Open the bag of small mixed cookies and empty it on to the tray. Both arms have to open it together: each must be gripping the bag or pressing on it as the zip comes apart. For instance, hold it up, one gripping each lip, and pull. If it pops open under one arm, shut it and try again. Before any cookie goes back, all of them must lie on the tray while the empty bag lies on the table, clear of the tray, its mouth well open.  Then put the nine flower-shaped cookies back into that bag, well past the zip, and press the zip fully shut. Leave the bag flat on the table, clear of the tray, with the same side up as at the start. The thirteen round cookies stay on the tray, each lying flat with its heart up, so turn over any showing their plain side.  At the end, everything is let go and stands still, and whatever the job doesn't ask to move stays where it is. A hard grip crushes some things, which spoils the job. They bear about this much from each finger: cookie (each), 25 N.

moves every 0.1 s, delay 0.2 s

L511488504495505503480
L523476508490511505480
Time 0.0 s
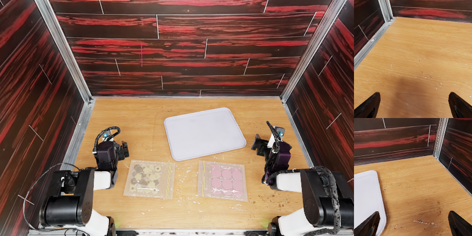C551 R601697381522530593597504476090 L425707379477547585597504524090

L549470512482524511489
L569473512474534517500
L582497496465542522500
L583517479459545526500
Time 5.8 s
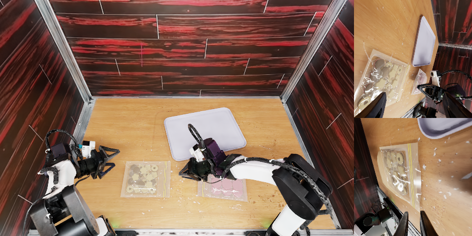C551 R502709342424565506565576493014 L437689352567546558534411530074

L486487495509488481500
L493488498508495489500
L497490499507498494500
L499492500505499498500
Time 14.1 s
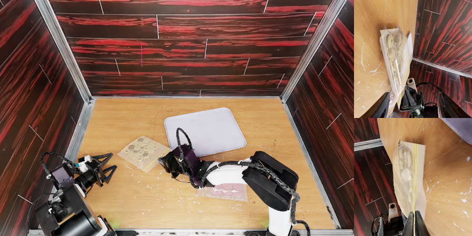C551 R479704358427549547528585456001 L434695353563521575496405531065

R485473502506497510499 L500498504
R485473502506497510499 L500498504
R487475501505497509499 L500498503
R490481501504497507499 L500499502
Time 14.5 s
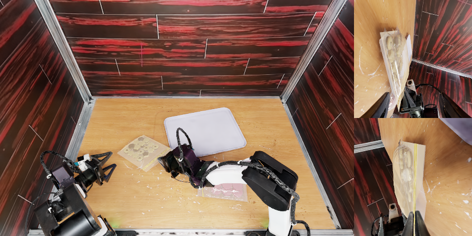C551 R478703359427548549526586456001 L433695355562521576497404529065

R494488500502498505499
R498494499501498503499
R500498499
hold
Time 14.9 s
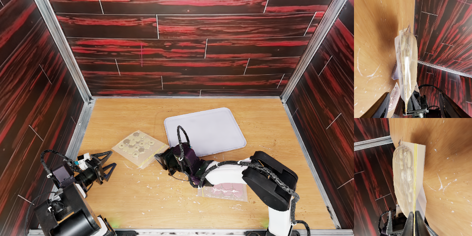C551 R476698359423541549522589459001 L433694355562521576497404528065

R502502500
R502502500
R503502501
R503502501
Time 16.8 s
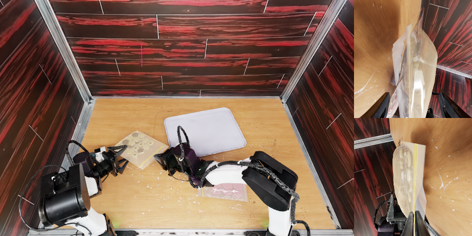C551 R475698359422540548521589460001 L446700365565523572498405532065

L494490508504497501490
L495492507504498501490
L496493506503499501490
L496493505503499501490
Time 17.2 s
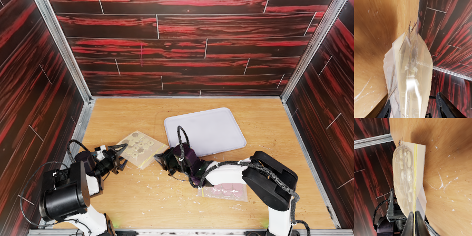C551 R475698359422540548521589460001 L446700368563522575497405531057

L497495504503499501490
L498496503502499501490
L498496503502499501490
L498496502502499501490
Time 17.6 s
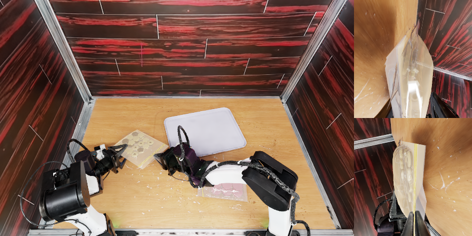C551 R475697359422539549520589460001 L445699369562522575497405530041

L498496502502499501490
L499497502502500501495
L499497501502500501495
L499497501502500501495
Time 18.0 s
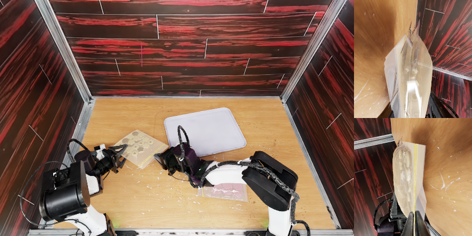C551 R475697359422539549520589460001 L445699369562522575497405530037

L499497501502500501505
L500497501
L500497501
L500497501
L500498501
L500498501
R501502500 L500498501
L499498501
R501502499 L499498501
R500502499
R500502499
R501502499
R500500500497499496499
R500497501495499493499
R499496502492497489499
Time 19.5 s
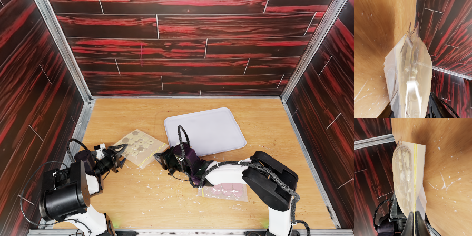C551 R475697359422539549520589460001 L445699369562521575497404529037

R499496500491496487499
R498497499490495486499 L501502498
R499498499489495486499 L501503497
R500499499490496487499 L502504497497500498500
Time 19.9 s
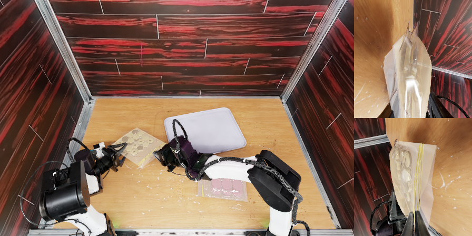C551 R474694360425549545529585455001 L445698370562520576499404526037

R499501498491496489499 L501504497497500498500
R499505498494496492499 L501506498496499498500
R498508498496496495499 L499507498496499499500
R497510498498496497499 L498507498496498499500
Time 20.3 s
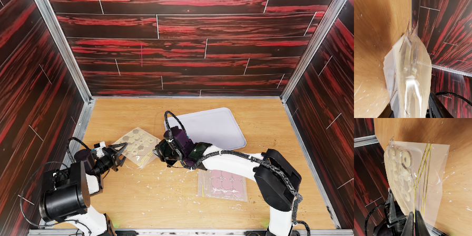C551 R475691361431561539538577449001 L446697370563519575499403525036

R497510498499496498499 L497507499496498499500
R496510499499497499499 L497507499497498500500
R496510499499497499499 L497506499497498500500
R496508499500497499499 L497505500
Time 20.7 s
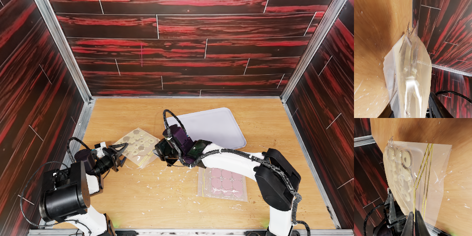C551 R475691361432563537541574447001 L446697369564519575498404526036

R497507500 L498503500
R499505501
R500504501
R501503500
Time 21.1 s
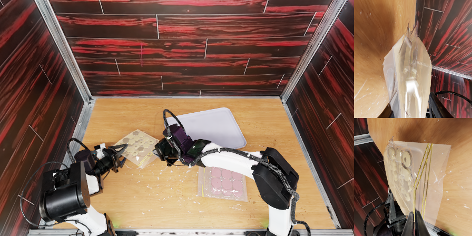C551 R474692361431564535541574446001 L446698369563521575498404529036

R501503500
R501503500
R501502500
R501502500
R501502499
R501502499
R501502499
R501503499
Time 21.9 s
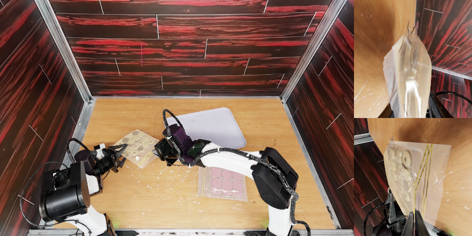C551 R474692361431563535541574447001 L445699369562521575498404529036

R501503499
R501503499
R501503499500500499529
R501503499500500499529
R500501500498502500520
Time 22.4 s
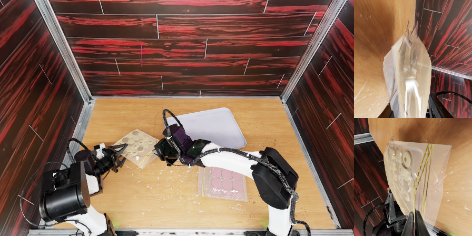C551 R474692361431563535541574447001 L445698369562521576498404528036

R498495503497504504500 L503499498
R497491504497505505500 L504499498
R497491505497504505500 L504499498
R503483502498504505500 L503499498
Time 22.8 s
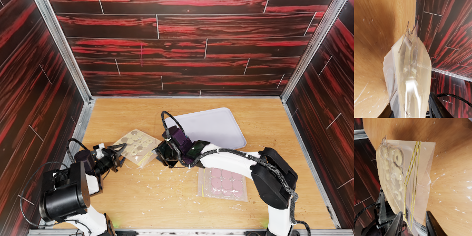C551 R475695360433567533548573451029 L445699370560522577498404529036

R509475499499503504500 L503499498
R522462494500502504500 L503499498
R534449488500501503500 L502499499
R542453498505500500517
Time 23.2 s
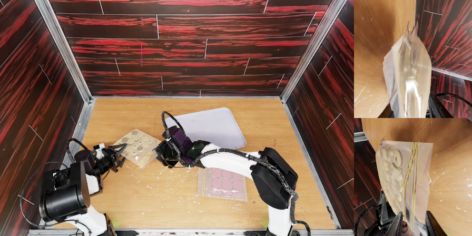C551 R475695359433567533546572448029 L445699370561522576498404529036

R544465513509498496517
R565485533516494485509 L511499504501497501500
R584498543520491475500 L522498508501495502500
R601497541523487469500 L544496517503488505500
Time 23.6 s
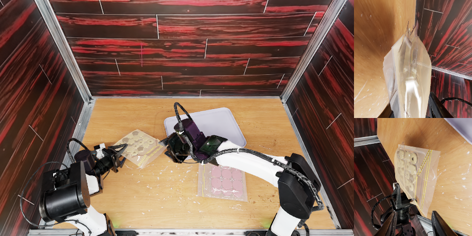C551 R484681359432564537543575450045 L445698369562521575498404529036

R606488535524483466500 L557493526505481507500
R605485521522478465500 L562488534508474508500
R604487512520476463500 L555485541510468508500
R603490501516475462500 L548486548510463508500
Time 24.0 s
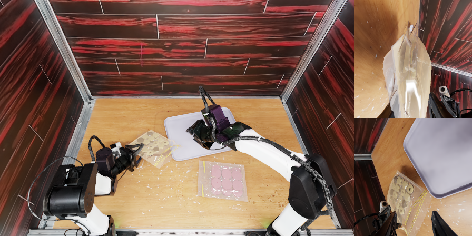C551 R513682375449572547564568465045 L462700370563525574503405531036

R601491492512474462500 L545485551511461508500
R598493481508473463500 L545487548510461508500
R595494474505472463500 L545493544509461508500
R583495467502472467500 L546501540506462509500
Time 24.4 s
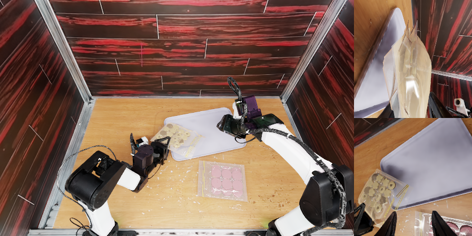C551 R551678381469579553590542490045 L494698380546524585509403523036

R572495463500473470500 L547507536505463510500
R549497467499477478500 L547510533504465511500
R532497472498481484500 L547512530504466512500
R514498480499486490500 L533514523502470511500
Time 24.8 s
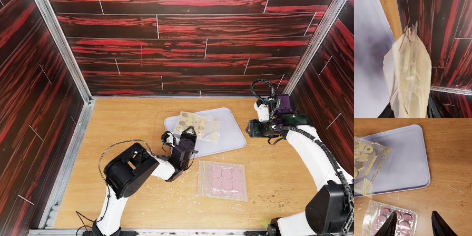C551 R576677376484585551599515507045 L516696391525519595509402517036

R505498486499491495500 L520515515500475511500
R502496490500495498500 L498515506498481510500
R501495492 L488512502498485508500
R501495493 L484511500499489506500
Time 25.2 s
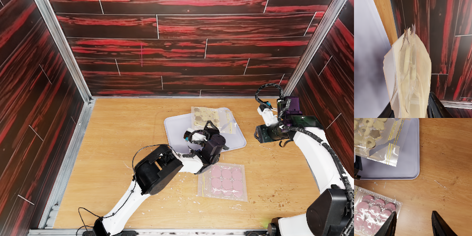C551 R584677371488588547598501521045 L536697400504514599511402514036

R502494494 L487509499499491504500
R501495494 L490508500500493503500
R500497496 L491508500500493503500
R499500498 L493506500500494502500
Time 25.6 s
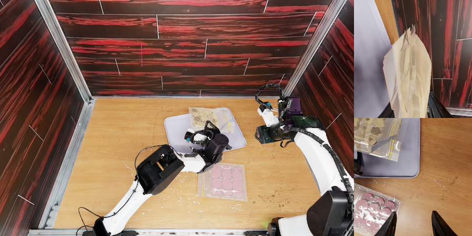C551 R584676370489588547597500523045 L535698401496515599515402516036

R498502499 L495504500500496502500
R498502500 L497500499
hold
hold
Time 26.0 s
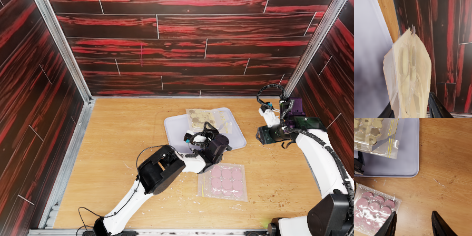C551 R585676369489587547597500523045 L533700401491515598516403517036

hold
L502499500
L502499500
L502499500
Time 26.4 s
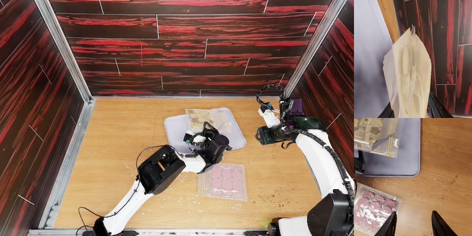C551 R584676369488588547597501524045 L532700401489515598516403517036

L502499500
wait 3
L503501500499501504500
L505502500497501509500
L503502510496500513500
L498504519495500515500
L491507511495499513500
L486510499494499511500
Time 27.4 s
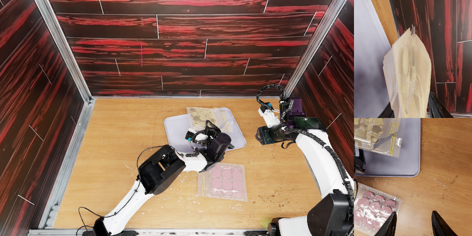C551 R584676369488588547597501524045 L535698402489515598521404517036

L482511481494499509500
L481507465495499508500
L478494466497498505500
L481482469498498503500
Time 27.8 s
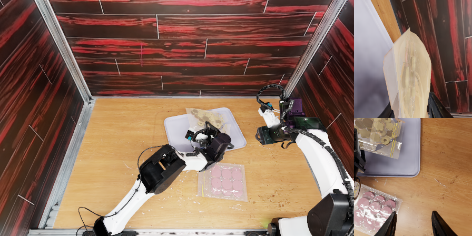C551 R584676369488588547597501524045 L532703401488519597531407522036

L476484489500498503500
L468486507501497502500
L465487518503497502500
L462487524503498502500
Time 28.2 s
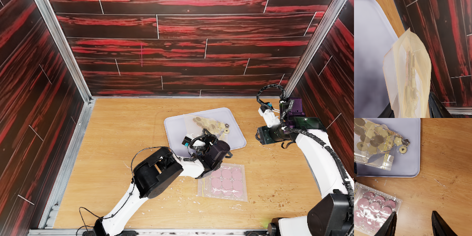C551 R584676369488587547597501524045 L529703393488521597536410524036

L466486511503499503500
L474486495503501503500
L481486475503502503500
L487487462503503503500
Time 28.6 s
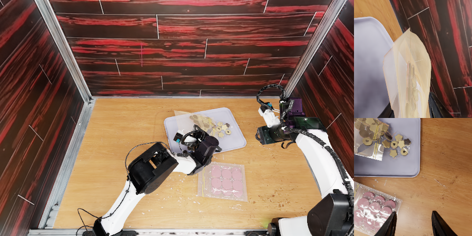C551 R584676369488587547597501524045 L519702398484519597538411524036

L487487462503502503500
L484487468504501503500
L476487490504500503500
L469487507504499502500
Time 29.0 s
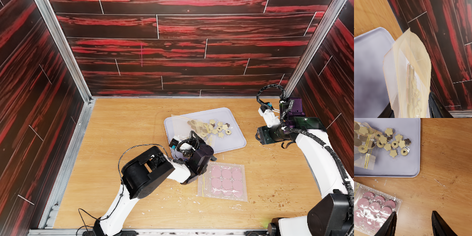C551 R584676369488587547597501524045 L514701388487518598544413521036

L467486518504499502500
L465486524503500502500
L471486509503502502500
L479487493503504502500
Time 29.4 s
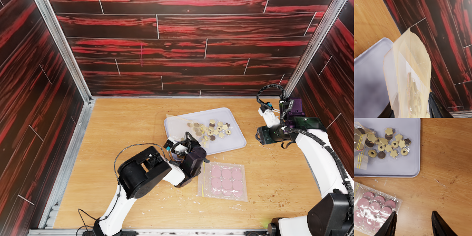C551 R584676369488587547597501524045 L508701388486515598547414520036

L484488473503504503500
L490488461503504503500
L489488463503503502500
L484486471503500502500
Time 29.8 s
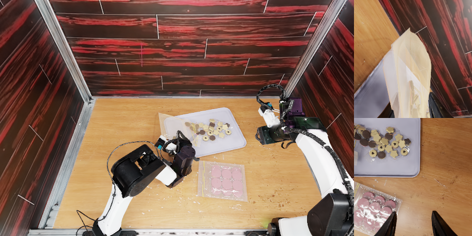C551 R584676369488587547597501524045 L499700387486513598551416519036

L475487492502498502500
L470488506501498503500
L469490510501499503500
L469493509500500504500
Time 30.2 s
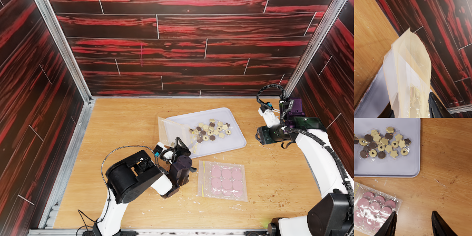C551 R584676369488587547597501524045 L497698379488511599554417516036

L477495497499502504500
L483494488499503504500
L488493486500502504500
L491494489500502504500
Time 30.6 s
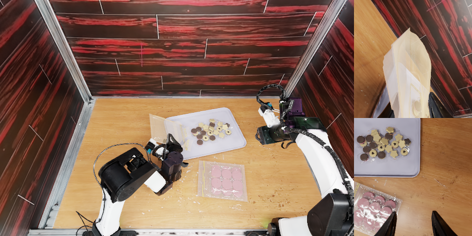C551 R584676369488587547597501524045 L488696382485511598556419518036

L493488493500501504500
L493482493499501505500
L493476494499501505500
L492477494498501506500
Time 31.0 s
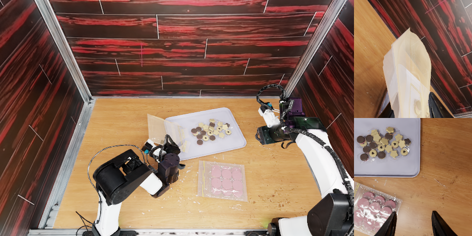C551 R584676369488587547597501524045 L486695380485510598559421517036

L493490495496501506500
L494501496496501506500
L495508497496500506500
L496508497496500505500
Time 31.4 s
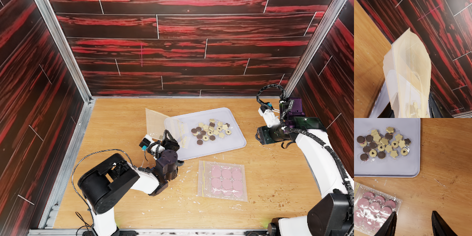C551 R584676369488587547597501524045 L485685379486508599559421515036

L496507497497500504500
L496507497497500503500
L496505497
L496504497
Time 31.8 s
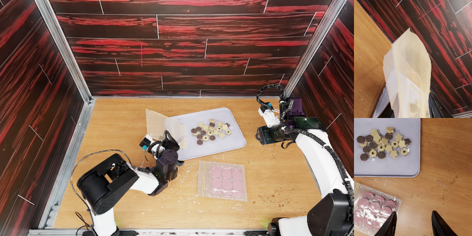C551 R584676369488587547597501524045 L485686379485509599561423516036

L497501498
L498498500
L499498500
hold
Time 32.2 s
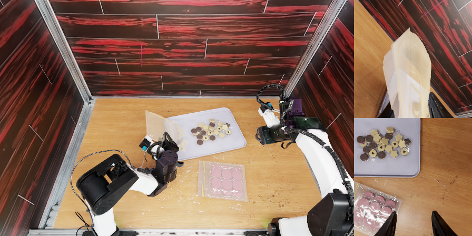C551 R584676369488587547597501524045 L484687378485511598563424518036

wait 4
L489503501499502495500
L478507501497504491500
L458513501495507482500
L446518502493509475500
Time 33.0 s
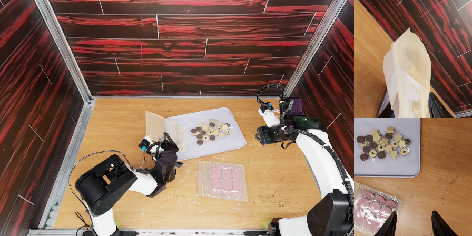C551 R584676369488587547597501524045 L484687378486511598563424517036

L442523501491512470500
L446525501490515468500
L453526501490518466500
L457526501490520466500
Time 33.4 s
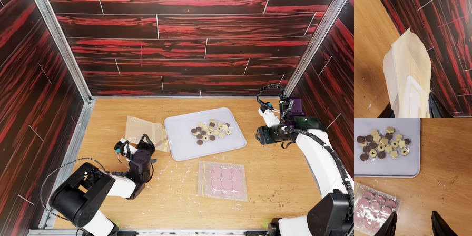C551 R584676369488587547597501524045 L459692378491520597545413522036

L468529500491521468500
L477531499493522470500
L497534498495520478500
L509529499500517485500
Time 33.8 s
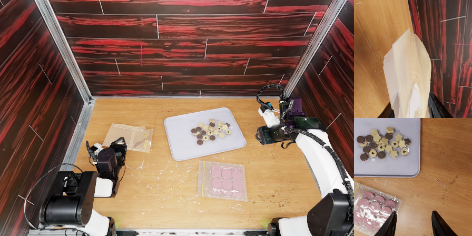C551 R584676369488587547597501524045 L436701379503531595518406530036

L514513503505512492500
L512510502504509496500
L509507503498505498534
L506504505492503499534
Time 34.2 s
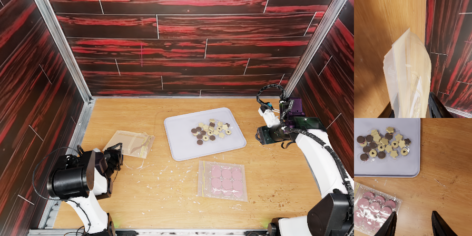C551 R584676369488587547597501524045 L434711378519533593507406532037

L504507505485502501521
L501507504480501504500
L500514494478501505500
L499523482475500504500
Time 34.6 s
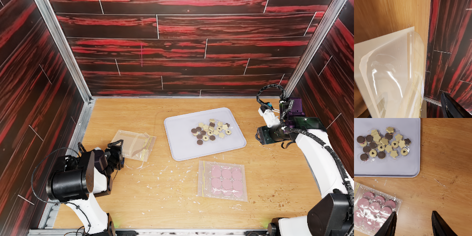C551 R584676369488587547597501524045 L436710380522537590507407537069

L495526466479500503500
L492520458486500502500
L491508454492500502500
L492501455494500501500
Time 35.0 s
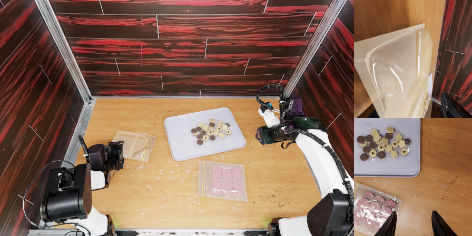C551 R584676369488587547597501524045 L436712375522552582511415551069

L496477465497502500500
L498461472497503500500
L501473480496503499500
L504491488493504498500
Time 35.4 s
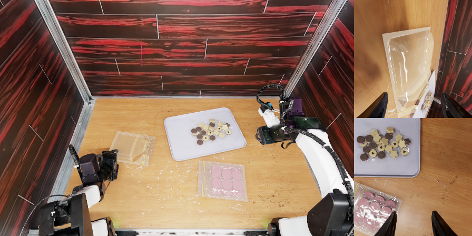C551 R584676369488587547597501524045 L432710364518554582511416553069

L505510492491503497500
L504513494492502497500
L501503499496501499500
L500498502
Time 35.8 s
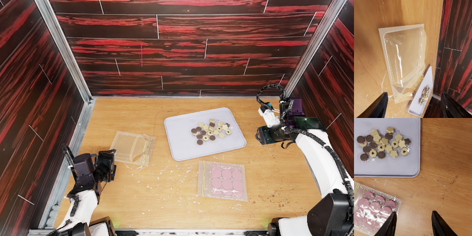C551 R584676369488587547597501524045 L432702359520555581512416554069

L499496503
L499496503
L499498502
hold
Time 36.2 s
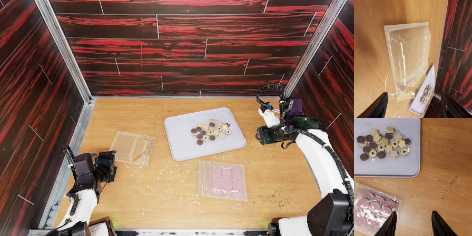C551 R584676369488587547597501524045 L433703359521558579511418557069

hold
hold
hold
R493503510 L501496507502504506495
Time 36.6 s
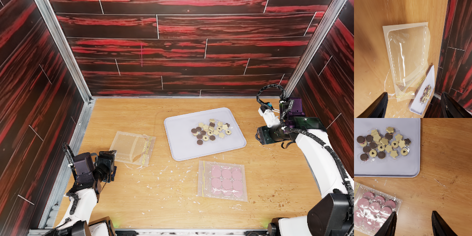C551 R584676369488587547597501524045 L432703359521558579512418557069

R485506520500498500500 L502492514504508511495
R466515541500496500500 L505485530508516523490
R448520557501494500500 L508480543512522534490
R431528563503494500500 L512476553516526542492
R424533562504495500500 L512475556519527546500
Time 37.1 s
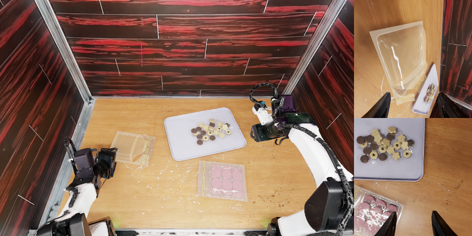C551 R578681376486589544596502527045 L434701364523558578526419553060

R417538553505496500500 L515477557520526548500
R412540549505497501500 L518480558521526548500
R415541538506498501500 L521483553520523545500
R420541529506499502500 L521485549519521542500
